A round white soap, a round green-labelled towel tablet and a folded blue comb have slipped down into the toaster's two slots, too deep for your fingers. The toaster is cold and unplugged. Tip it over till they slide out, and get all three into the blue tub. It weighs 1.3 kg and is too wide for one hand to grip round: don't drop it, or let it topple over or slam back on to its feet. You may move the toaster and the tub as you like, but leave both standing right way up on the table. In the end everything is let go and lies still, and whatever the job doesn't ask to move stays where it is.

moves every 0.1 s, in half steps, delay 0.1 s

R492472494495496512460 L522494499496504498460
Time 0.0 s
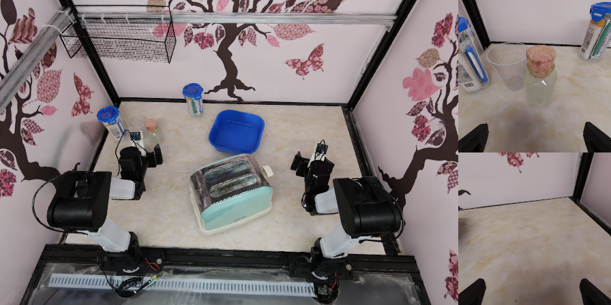C555 R584700382521528594597508476093 L423699395492537593600502507092

R483444489489492527460 L544488500490508497460
R465404482482490543472 L572478502484514495477
R453388477473488556492 L587460509483514491500
R432412458449488565500 L597460519477516489500
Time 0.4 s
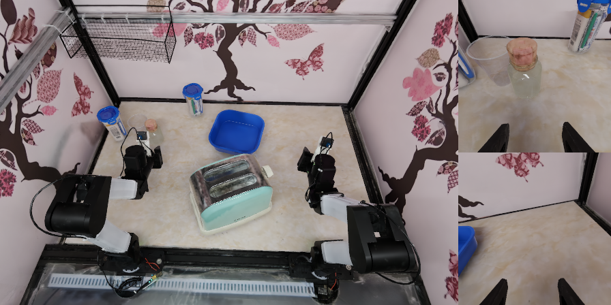C555 R580681382512527595596523481047 L433697395501543590600501499051

R415446439430488572500 L603472518469516490500
R391472420414492573500 L607486524463516490500
R373480405408498573500 L612496528458516492500
R360488392402508567500 L608512536454516493500
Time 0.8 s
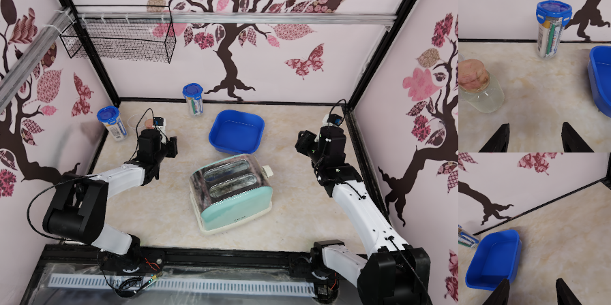C555 R564663377490551586585550480046 L451690401513552584599495488051

R358494388399518562500 L606522540450518493500
R358510386396530548500 L599526545450520493500
R364516385398538538500 L597528547450520493500
R372526393403546523500 L587530547452520493500
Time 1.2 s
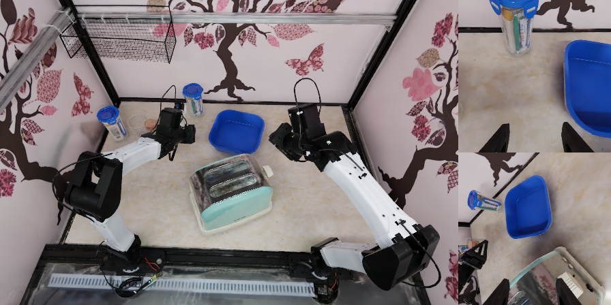C555 R535658364472578556568557455046 L468691411522568570597488480051

R382530400410552511500 L579532546454520493500
R395534412420554500500 L564536541456520494500
R404534421430552494500 L554536535458518496500
R426534434441548489500 L539536526462516498500
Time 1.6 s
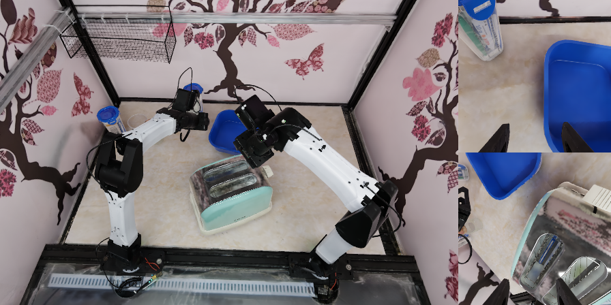C555 R511661352475593527555536425046 L480694423531578555595481474051

R441532441451542487500 L529534520466514498500
R478520455467532488500 L516526501474510499500
R502508468479522489500 L503518490482506501500
R519500479487514491500 L495512482486504503500
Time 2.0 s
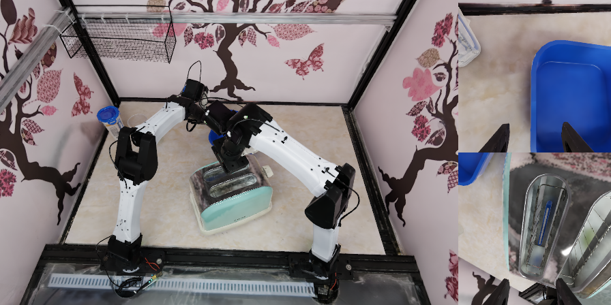C555 R501665347480597513543520412046 L484698426534583543593476473051

R517496487492508492500 L496502492492504500500
R513498489494504494500 L496498498
R512502491496502494500 L498498502
R510504493496502494500 L496502502
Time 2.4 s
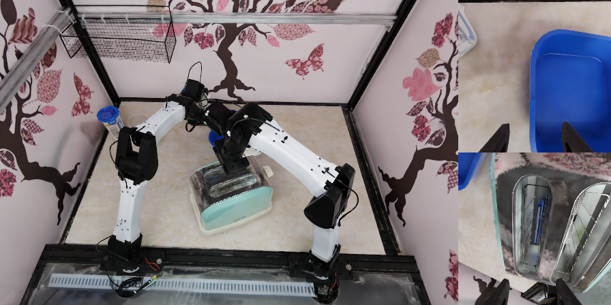C555 R502664346482598511541518410046 L484697425534585541593476472051

R506502496 L496504500
L498504500
hold
hold
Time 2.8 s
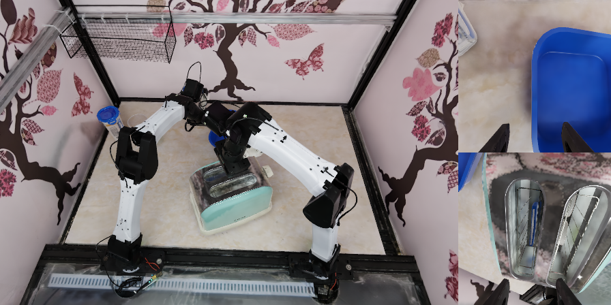C555 R503664345484598510540515410046 L484698425534585539593475472051

hold
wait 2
R506522498493504490500 L507514516502500500495
R514546493483508481500 L512530527502498500495
R514558491481508479500 L518546529502498500492
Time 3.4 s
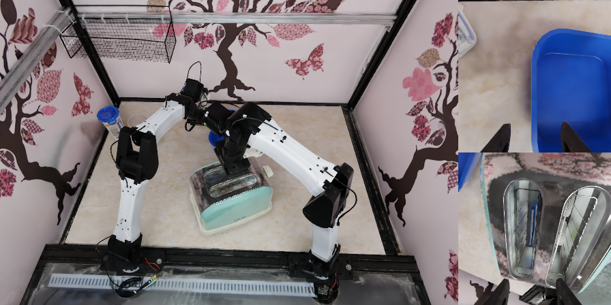C555 R503666345486599507540512409046 L484699427535585540593475472046

R512560493483506479500 L517556521500498500495
R512550493485504483495 L519550515502498500494
R514548491487502483495 L521540515
R514548491487502485495 L519534515
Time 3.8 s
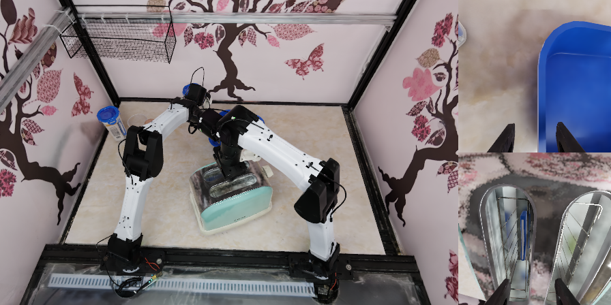C555 R503673345494600501538503408042 L485708429534586539593476472039

R513548489487500485500 L521536511
R510544493491500488500 L520536505
R506542498496500492500 L520538501
R504534500498500496460 L516528499500498502461
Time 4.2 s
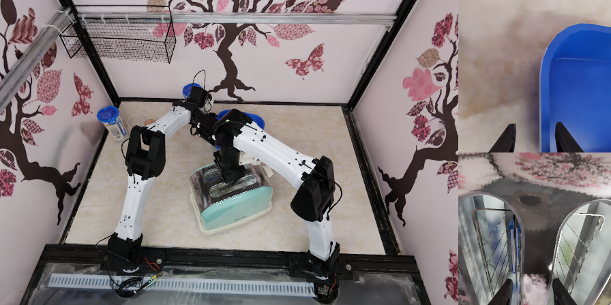C555 R504679343500600496538496408040 L487712431535585540593475472039

R502522500500500498460 L512522497500498502461
R502516502500500498464 L508516496500498502483
R502516502500500498464 L506514496
R502516502500500498464 L506514496
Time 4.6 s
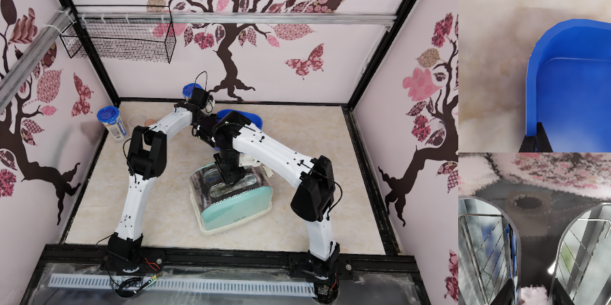C555 R504679343500600495538496408037 L487713431535585540593476471002

R502516502 L506514496
R502506502 L506504496
R502498502500498498490 L506494494
R502488502502494500490 L506482492
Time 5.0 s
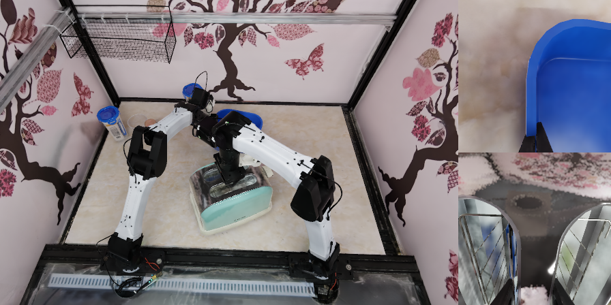C555 R504679343500600495538496408037 L488713432534585541593476472002

R502476502502492502490 L505470490
R502470502504488504490 L505460486
R502464500506486506490 L503452484
R502466498506488506490 L503452486
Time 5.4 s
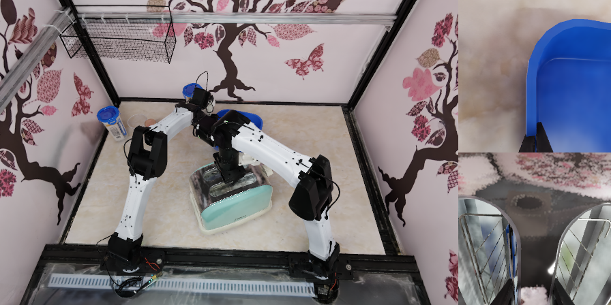C555 R504679344501600495540495408037 L488713431533585541593477472002

R504466496506490506490 L503452488
R502466496504492508490 L503454488
R502466496504492508490 L503454488
R502466496504492508490 L503454490
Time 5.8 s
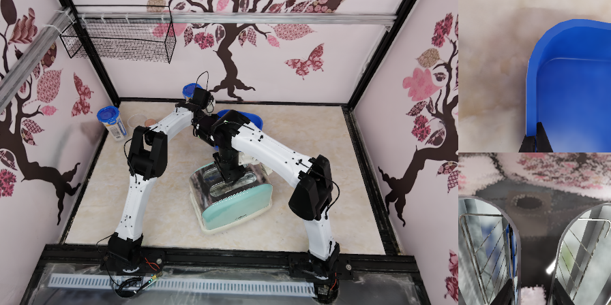C555 R504679344501600496541496409037 L488713431533585541593477473002

R502466496504492508490 L503454490
R502466496504494506490 L504456492
R502466496504498506490 L504458498
R502470496504500506490 L506462506506500496498
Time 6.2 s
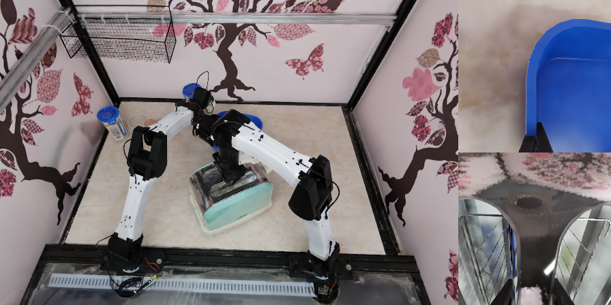C555 R504678344500600496545497411037 L487711428531587537594477473002

R504480494 L507468512508500494498
R506484492 L507478514508500496498
R506486492 L504490508506500496498
R506486494 L504498508
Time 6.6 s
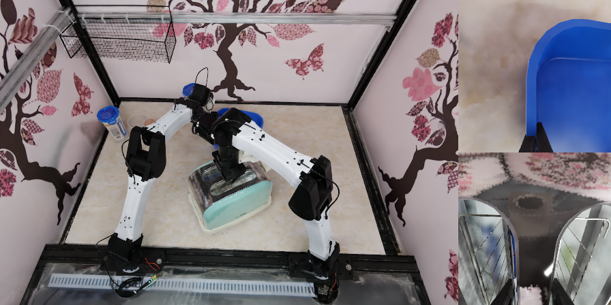C555 R504677344500600497545498411037 L488707429532586539594477473002

R506486494 L502500506
R506490496 L502502504
R506496496 L500504500
R504502498 L498508498
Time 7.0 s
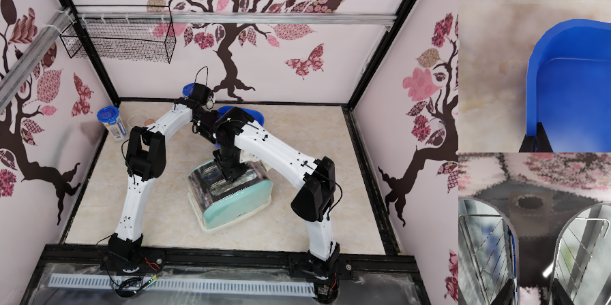C555 R504674344498600498545500411037 L489706430534585541593476472002

R502506500 L498508496
R500508500 L496508496
R498508502 L496506498
R498508502
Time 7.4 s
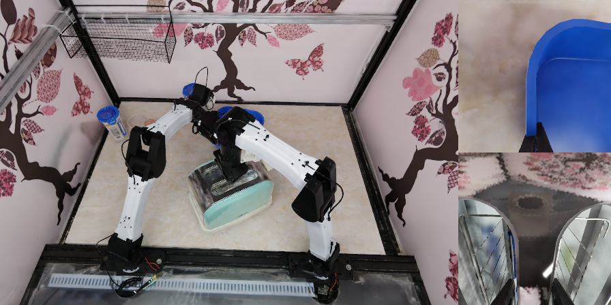C555 R505674344498600498545499411037 L488707430534585541593476473002

R498506502
R498506502
R508508500500494498490 L492498492498502502498
R518510497500488496490 L483498487
R536508494500478496490 L467494476500506502498
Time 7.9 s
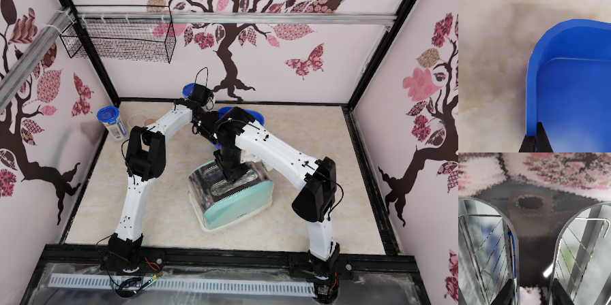C555 R505676343500600497545497411037 L488707429534585540593476473002

R550498497502468498490 L454492470500508502498
R562488503506456502490 L436486467502512502498
R571484510506450504490 L426482468506514500498
R575490520506440504490 L419482456506520500498
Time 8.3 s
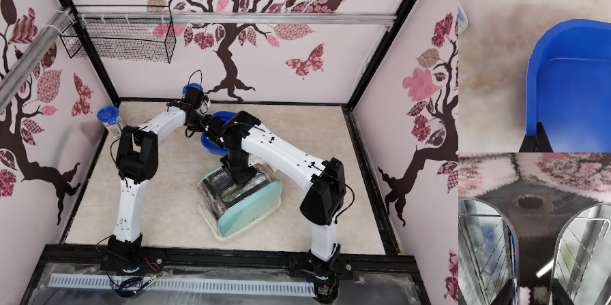C555 R515676340502600494559494419037 L479706422535586537592476470002

R574498528506432502490 L421484446504524500498
R570504538506424500490 L424488436504528500498
R567506546506416500490 L426494426504532500498
R561504559506410500490 L431502414504532500498
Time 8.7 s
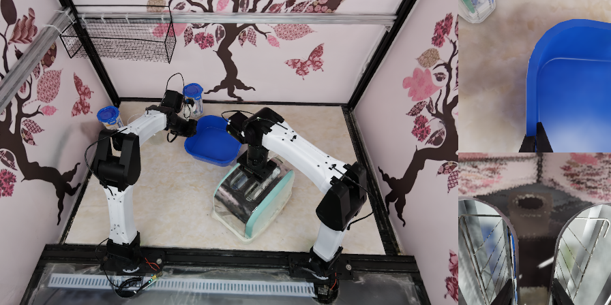C555 R528676343503600494580494440037 L465702411538586535589475463002

R558502565508406500490 L437506407502534500498
R550502573508402500490 L450506399502532500498
R542502580508398500490 L462506392502530498498
R529502591508396502490 L477508381500524498498
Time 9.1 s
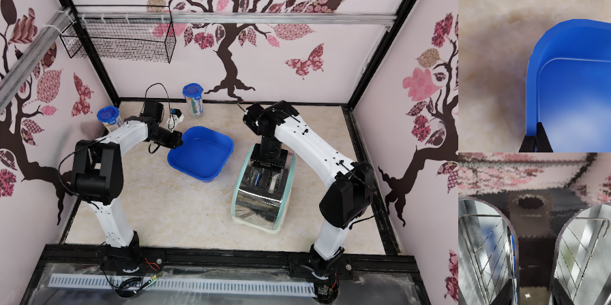C555 R538676351503600496597496477037 L454702395542585532585476452002

R518502601506394502490 L487508379500518498498
R504510608506394500490 L503510380498510498498
R496514608506396500490 L513510379498504498498
R489516599506398500490 L527514380496494498498
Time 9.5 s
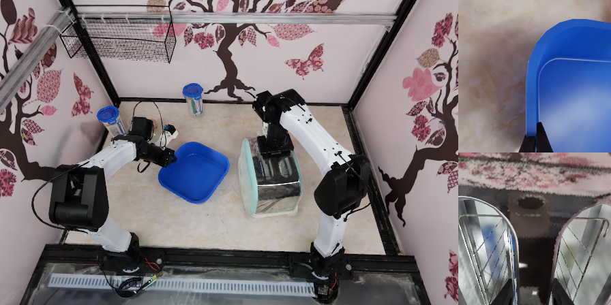C555 R541675364503600499597498524037 L452701375544584532582477447002

R487512589508400500490 L539518380494486498498
R484506575510404499490 L546526389492476500498
R482502565510408499490 L544532397492466502498
R477502559510414499490 L545536411490458503498
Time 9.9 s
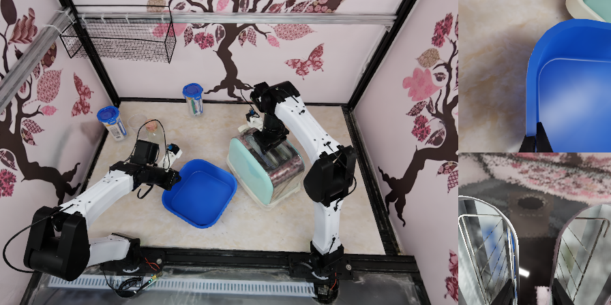C555 R538675375501600503577498564037 L461702354545583534583476449002

R473502556512420499490 L542536422490452503498
R469506552510426499490 L537536438492446504498
R469510548510432499490 L531536450494442504498
R464514542510440499490 L522534465498444506498
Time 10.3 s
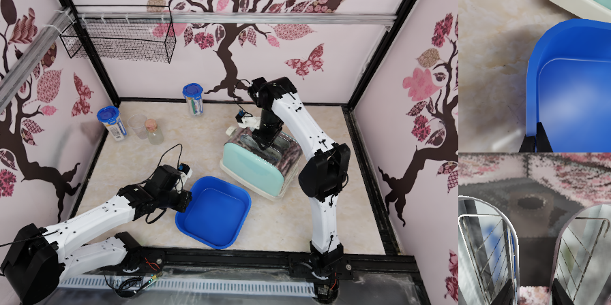C555 R536675380500600505551496586037 L472706337540584535588475460002

R462518538508446500490 L517532477500444504498
R464518538508456500490 L508532492502450506498
R466520540508464502490 L504532500504458506498
R472522540506476502490 L495530510504468506498
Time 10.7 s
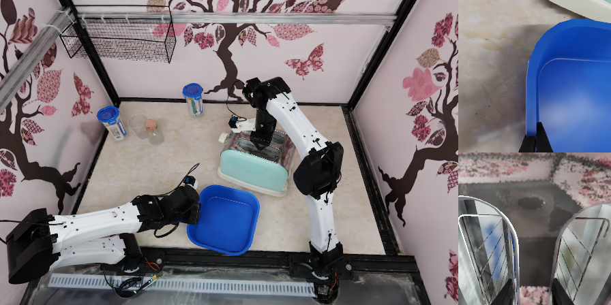C555 R532677381500600504531496595037 L477710331534585540594474476002

R478524537506484502490 L489530515506476508498
R480526537504490502490 L487528517506484508498
R484528535504494502490 L489528515507488510498
R484530535502494502490 L489524513505492510498
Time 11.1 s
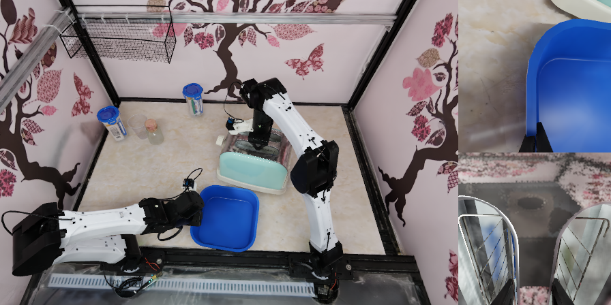C555 R531679383500600504526496596037 L477712332531585543595473483002

R484536535 L491522511505494510498
R484540535500494500490 L489520511505496510498
R484544535 L489520511505496510498
R484544535 L486518509505496512498
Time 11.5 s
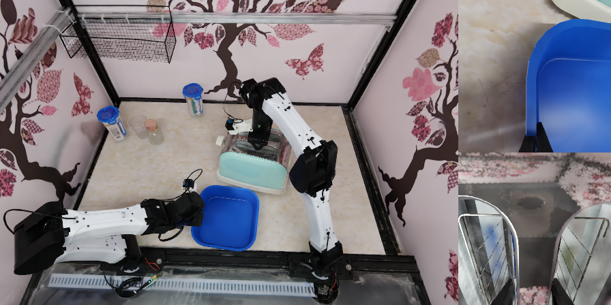C555 R530679383500600503526497596037 L478713332532584543595472483002

R486544535 L486518509505496512498
R486542535 L484518509503496514498
R488542535 L484518509503496514498
R486542535 L484518505503496514498
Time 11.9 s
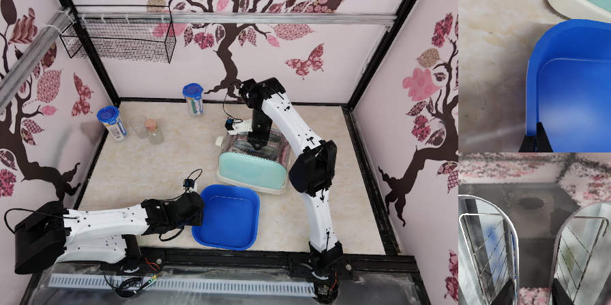C555 R530679383500600503526497596037 L478713333533583545595472483002

R486542535 L482518501501496514498
R488540535 L480518499501496514498
R488540533 L480518499499498514498
R488540531 L478518499499498514498
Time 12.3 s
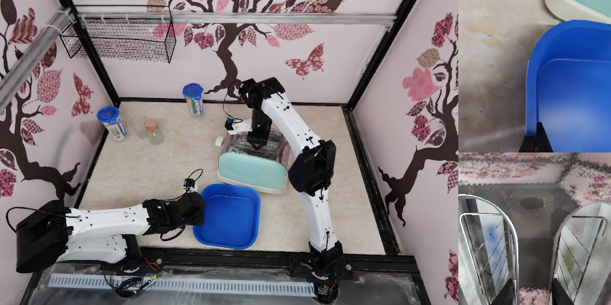C555 R530679383500600502526498597037 L479713333532583546595472484002

R488538531 L480518499499498514498
R495528516502498500490 L480506499499498514498
R500518500502500502490 L482496501499498514498
R500518500502500502514 L478500499499498512498
R500518502502500504506 L480506499499498512498
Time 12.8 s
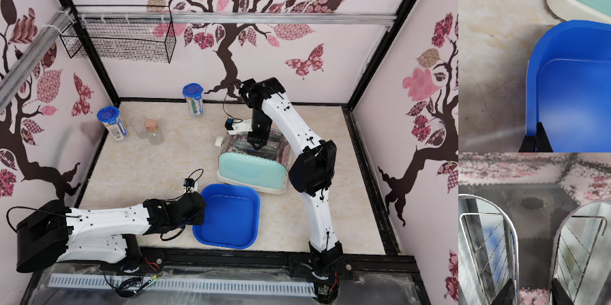C555 R530679383499600504526497597037 L478713334530584546595474485002

R502512504502500508506 L484506499498500508540
R508502494501500512500 L486506499498500508540
R514482491503500526500 L486502499498500508527
R517470489506502536500 L486500499498500508500
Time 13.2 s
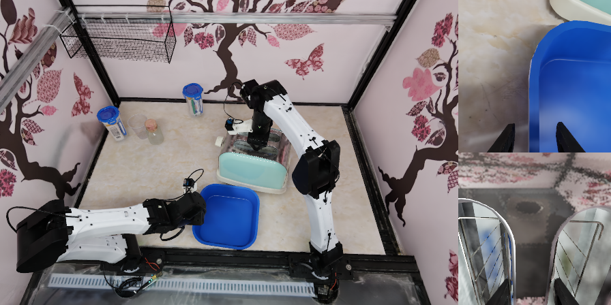C555 R530680384495600507524495597043 L478713334530584546595475485041

R523458489507502548500 L484488499498500508500
R521454489509500556500 L484476499
R525458487507520558505 L482454507
R529466480503542560505 L483436515
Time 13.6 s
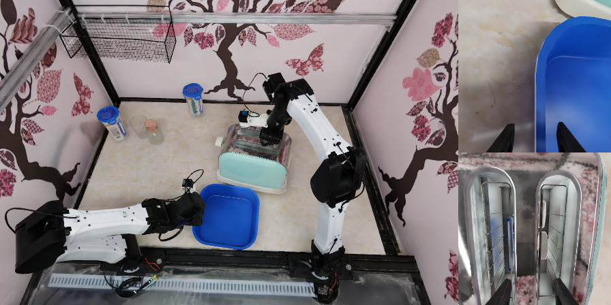C555 R538670383472595516529493595045 L476711333528585545596476485041

R535474478498560564514 L481428525491500486500
R543476480496572570511 L479432525480502473500
R551482483492578579506 L482438531472506459500
R555488485493578583500 L496438528469512450500
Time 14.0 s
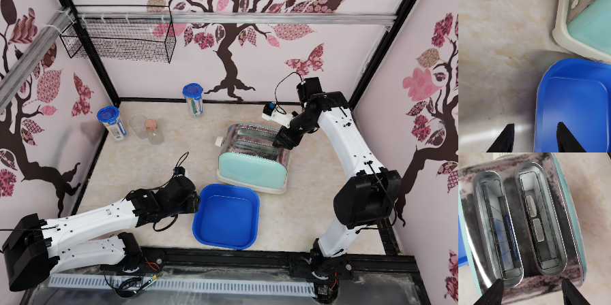C555 R549666377454584531560503580058 L472700341535582545593463495041

R557500487491574589500 L510438536471520440500
R559508489491568593500 L522434539474526431500
R558518491491560595500 L533436550482532427500
R556524491493552597500 L543430562490536420500
